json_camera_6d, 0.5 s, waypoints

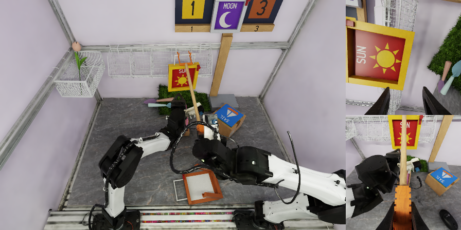R 105 67 622, -18 -45 88, 98 -11 14, 21. L 32 -77 850, 4 -79 62, 13 62 78, 49. Camera 877, 0 -63 -77
{"right": {"position": [0.105, 0.067, 0.622], "rotation": [-0.034, -0.887, -0.460, 0.984, -0.111, 0.142], "gripper": 0.021}, "left": {"position": [0.032, -0.077, 0.850], "rotation": [0.991, -0.044, -0.127, 0.127, 0.616, 0.778], "gripper": 0.049}}

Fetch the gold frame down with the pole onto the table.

{"right": {"position": [0.112, 0.068, 0.627], "rotation": [-0.061, -0.882, -0.467, 0.988, -0.121, 0.098], "gripper": 0.000}, "left": {"position": [0.042, -0.087, 0.866], "rotation": [0.998, 0.049, -0.034, -0.005, 0.634, 0.773], "gripper": 0.050}}
